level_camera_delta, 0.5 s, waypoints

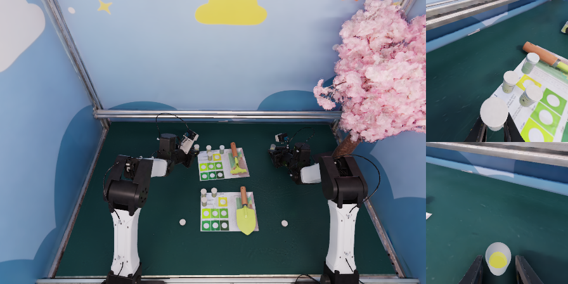R 291 879 697, -37 41 83, 91 0 41, 37. L -66 844 660, 59 49 64, 75 -3 -67, 19. Camera 895, 1 76 65, 100 -1 0

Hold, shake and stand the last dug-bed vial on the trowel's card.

R500500500500500500501 L514523520509502496486
